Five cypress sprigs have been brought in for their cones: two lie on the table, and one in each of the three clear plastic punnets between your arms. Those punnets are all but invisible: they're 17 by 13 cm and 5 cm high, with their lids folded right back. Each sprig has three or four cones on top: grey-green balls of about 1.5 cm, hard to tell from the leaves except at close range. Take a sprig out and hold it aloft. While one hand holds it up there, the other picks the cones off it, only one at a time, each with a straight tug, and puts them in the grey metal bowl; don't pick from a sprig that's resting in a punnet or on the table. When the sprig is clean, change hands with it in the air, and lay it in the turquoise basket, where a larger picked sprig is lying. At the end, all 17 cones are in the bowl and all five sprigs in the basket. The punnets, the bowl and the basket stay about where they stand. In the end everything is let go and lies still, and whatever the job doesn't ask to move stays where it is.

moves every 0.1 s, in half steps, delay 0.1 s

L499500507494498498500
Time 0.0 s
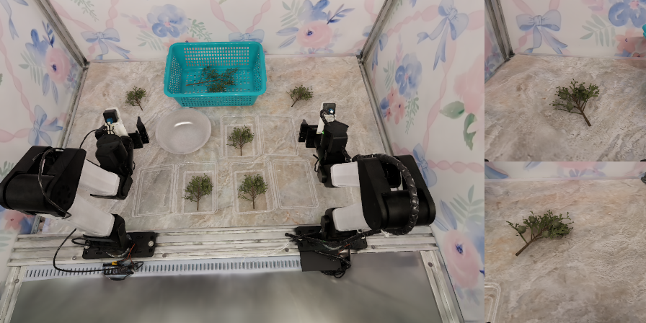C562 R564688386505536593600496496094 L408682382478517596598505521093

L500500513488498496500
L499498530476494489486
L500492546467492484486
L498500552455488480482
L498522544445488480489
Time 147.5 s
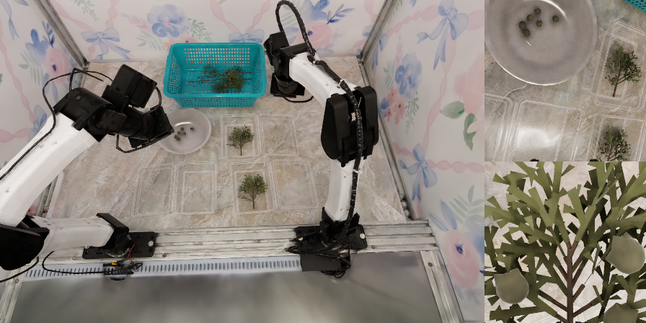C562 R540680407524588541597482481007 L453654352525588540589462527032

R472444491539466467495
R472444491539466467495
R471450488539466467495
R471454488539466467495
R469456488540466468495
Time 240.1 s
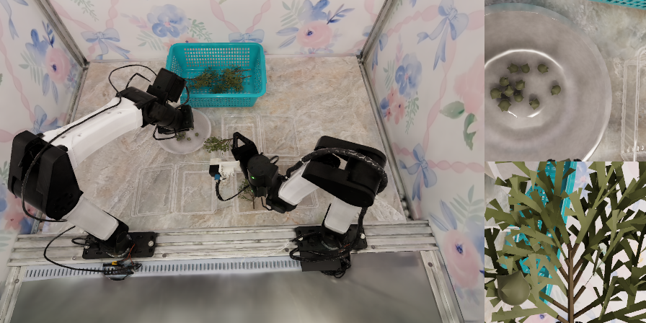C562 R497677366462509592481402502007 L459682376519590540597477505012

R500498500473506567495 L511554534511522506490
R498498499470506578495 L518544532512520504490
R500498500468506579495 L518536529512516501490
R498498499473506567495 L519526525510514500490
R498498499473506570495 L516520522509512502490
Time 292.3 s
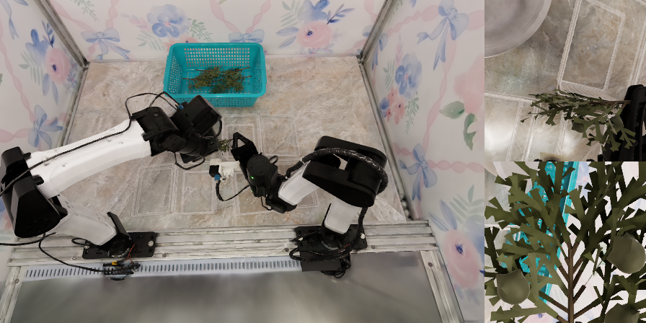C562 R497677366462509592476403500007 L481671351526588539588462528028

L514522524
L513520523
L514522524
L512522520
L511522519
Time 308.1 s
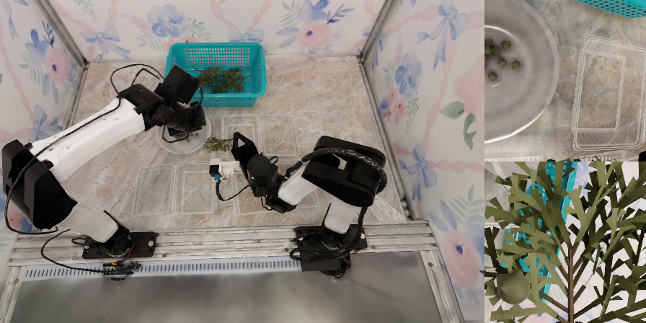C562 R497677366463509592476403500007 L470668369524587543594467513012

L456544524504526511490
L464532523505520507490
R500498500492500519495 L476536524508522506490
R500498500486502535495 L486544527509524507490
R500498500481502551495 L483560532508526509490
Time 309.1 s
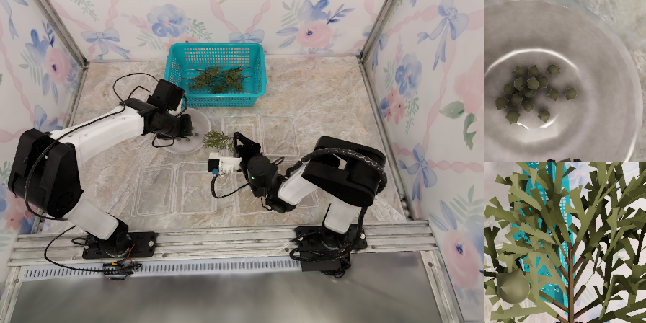C562 R497677366463508592515402515007 L457691376518590540598482496012

R500500500470504571495 L515528517506512502490
R500500500471504569495 L515518517507512501490
R500500500473504567495 L515516517507510501490
R501500498476504560495 L513516513506510502490
R501500498477504556495 L511514511506508502490
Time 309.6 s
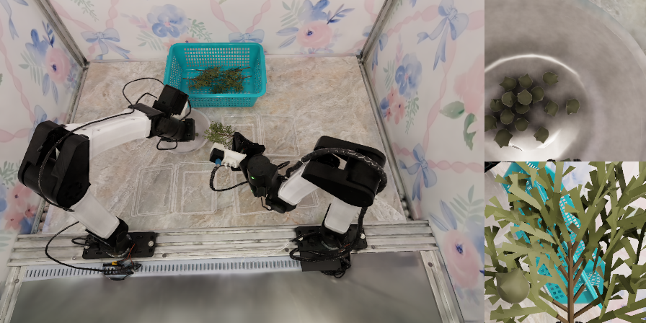C562 R497677366462508592551418528007 L458697378518590540598483492012

R501500498481504544495 L511510509504508501490
R501500498473506567495 L509510507504508501490
R503500500463508593495 L509512507503508502490
R502500501464506588495 L511512506503508502490
R502500501457508606495 L509508505503506502490
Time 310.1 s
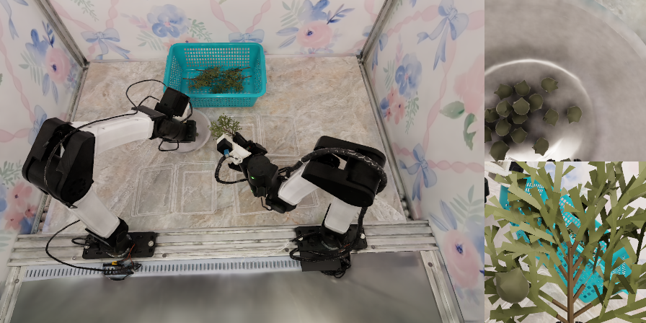C562 R496677365462508592575445535007 L459699379518589541598484491012

R500500500451508621495 L508502503503506500490
R501500498444510639495 L508498503
R501500498440512648495 L508498503
R501500498444510636495 L510498500
R501502498451510621495 L507498501
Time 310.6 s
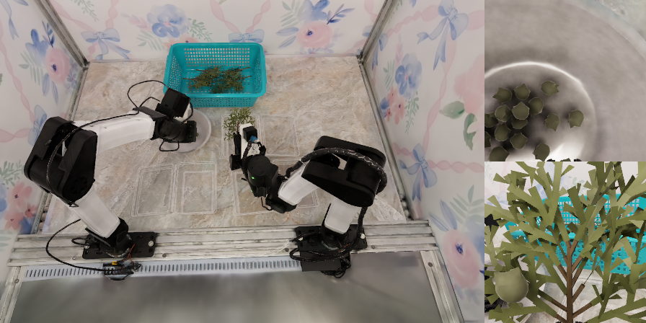C562 R496676365463507592591521535007 L459700379518589542598485490012

R502502501466506583495 L506500499
R500502500479504550495 L504500501
R502502501487502526495
R501502498493500512495
R501504498495500506495
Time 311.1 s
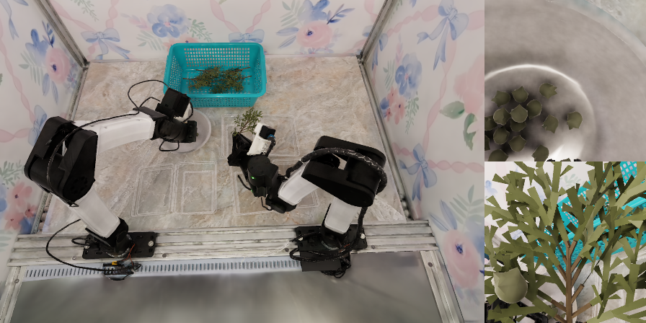C562 R496676365463507593574562525007 L459700380518589542598485489012

hold
hold
hold
hold
hold
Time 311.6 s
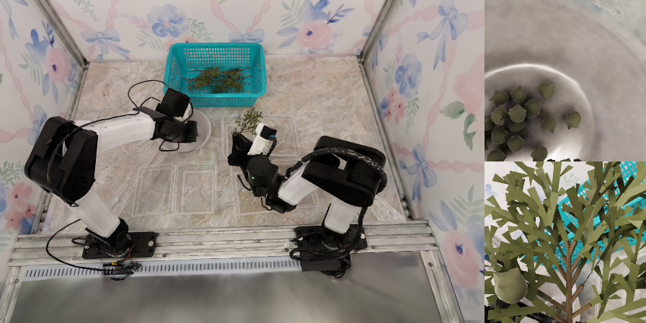C562 R496676365463507593572565524007 L459700380519589542598485488012

hold
hold
hold
hold
hold
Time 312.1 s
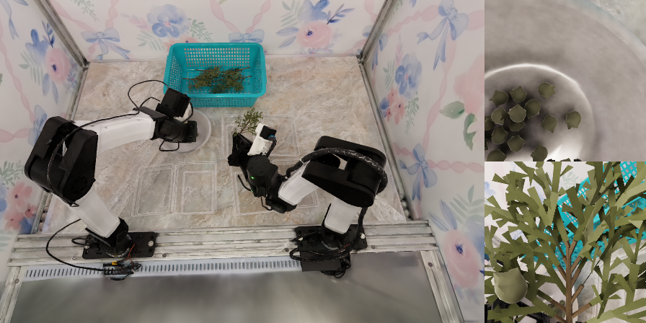C562 R496676365463508593573564524007 L459700380519589542598485488012

hold
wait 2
L500498500502498501514
L500498500502500501513
L500498500500500500511
hold
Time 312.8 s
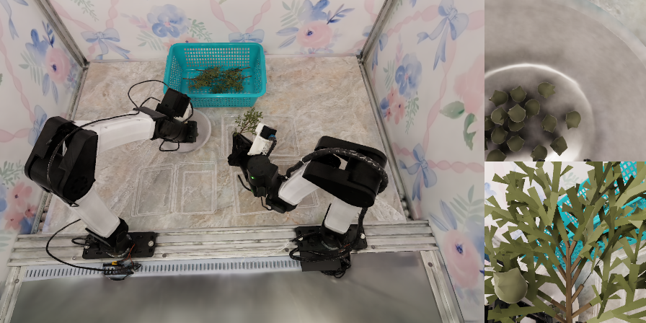C562 R496676365463508593573564524007 L459700379519589542598485488024

hold
hold
L500480500500496497500
L500462497498492493500
L498418493497484485500
L495380486496478476500
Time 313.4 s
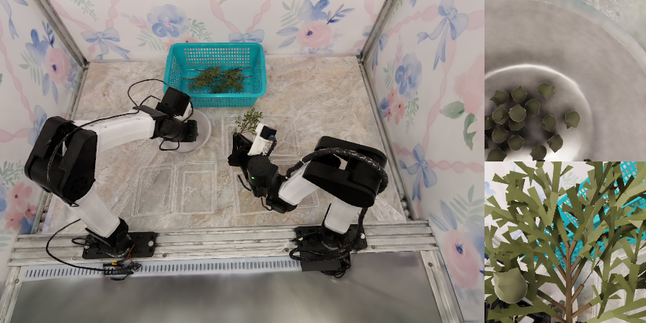C562 R496676365463508593573564524007 L459699380519589541598484490024

L500348480495472468500
L505340474492468465500
L528364464484464465500
L549388454478462463500
L564426448477466467500
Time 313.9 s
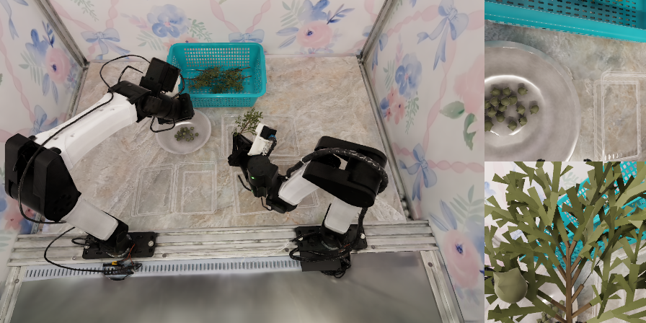C562 R496676365463508593573564524007 L465667380530583547592463508024

L571448449479470471500
L568462459481470475500
L544474473485476483500
L543480478488476486500
L547486476488474486500
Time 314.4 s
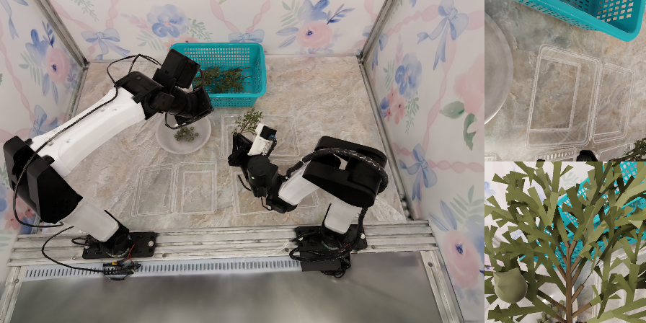C562 R496676365463508593573564524007 L480658372539581544583449521024

L559482470490472484500
L546484477493478487500
L538484471493476487500
L534486460494472485500
L535484456495472483500
